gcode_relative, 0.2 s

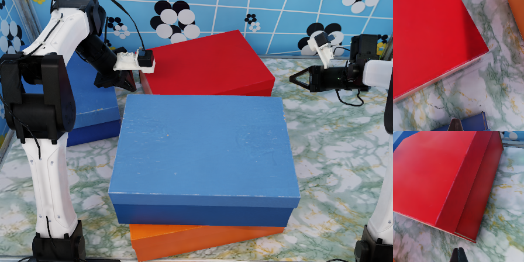R 503 -212 121, 43 80 -41, 63 -59 -50, 0. L 420 220 156, 9 -47 -88, -99 8 -14, 0. Camera -262 38 791, 65 2 -76, 2 -100 0

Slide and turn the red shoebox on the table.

T1 G91 G1 X0.0 Y0.1 Z0.4 A0.1 B0.1 C0.0 S0.0
T2 G91 G1 X0.3 Y0.6 Z0.6
